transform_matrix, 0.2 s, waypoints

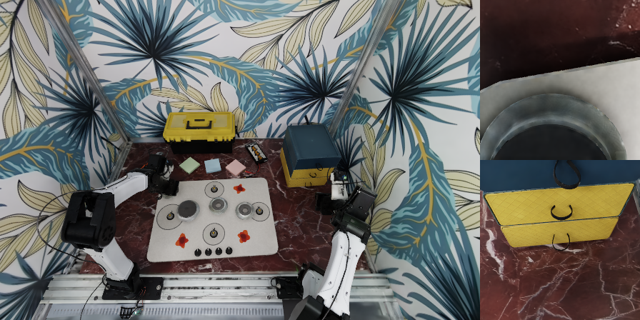R 264 -393 207, 79 -2 -61, -2 -100 1, 75. L 382 248 47, 34 -5 -94, -13 -99 0, 73. Camera -113 -64 888, 62 -1 -78, -1 -100 1
right matrix: 0.607 -0.020 0.795 0.264 -0.004 -1.000 -0.022 -0.393 0.795 0.011 -0.607 0.207; gripper: 0.075
left matrix: 0.930 -0.135 0.342 0.382 -0.127 -0.991 -0.046 0.248 0.345 -0.001 -0.938 0.047; gripper: 0.073

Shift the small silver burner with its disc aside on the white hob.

right gripper: 0.076
left matrix: 0.932 -0.132 0.338 0.381 -0.127 -0.991 -0.038 0.250 0.340 -0.007 -0.940 0.043; gripper: 0.072
